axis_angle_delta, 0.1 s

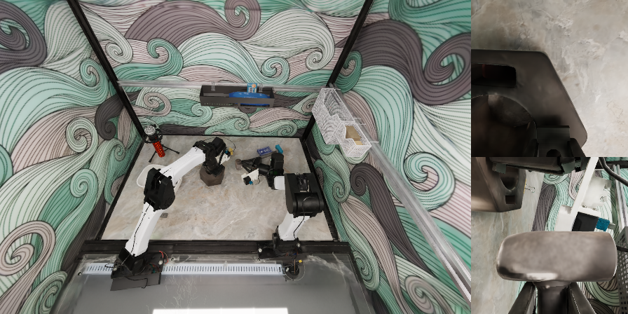R 388 -189 160, 56 81 -18, 14 12 98, 20. L 390 -43 90, 14 -17 -98, -77 -64 1, 22. Camera -146 -61 882, 62 -10 -77, -12 -99 3

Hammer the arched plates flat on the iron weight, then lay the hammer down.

right position: -0.1 0.0 0.0; rotation: -0.23 0.78 -0.58 0.3; gripper: 0.0
left position: 0.0 -0.3 -0.4; rotation: -0.79 -0.59 0.17 0.8; gripper: 1.1
